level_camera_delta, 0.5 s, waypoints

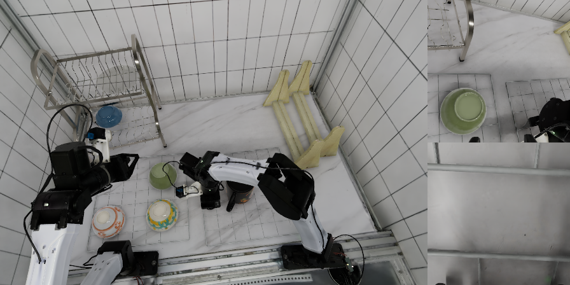R -42 847 313, -5 100 -4, -13 4 99, 79. L -259 587 334, 33 58 75, 91 -41 -8, 30. Camera 864, -2 83 55, 100 3 0

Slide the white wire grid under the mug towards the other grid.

R496505513506499501501 L500500500500500500499
